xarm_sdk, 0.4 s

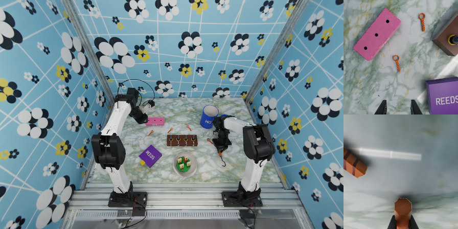R 268 -245 19, -31 -4 -95, 11 -99 1, 13. L 398 234 187, 22 -27 -94, -76 -65 1, 27. Camera -116 65 884, 62 0 -78, 0 -100 -1
right.set_servo_cartesian([267.8, -244.5, 18.6, 179.6, 18.4, 6.3])
right.set_gripper_position(122)
left.set_servo_cartesian([397.6, 234.0, 187.3, 179.5, -20.3, -49.6])
left.set_gripper_position(249)

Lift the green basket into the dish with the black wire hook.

right.set_servo_cartesian([266.1, -244.0, 18.3, 179.9, 18.9, 6.4])
right.set_gripper_position(309)
left.set_servo_cartesian([397.7, 233.9, 187.2, 179.4, -20.4, -49.6])
left.set_gripper_position(251)
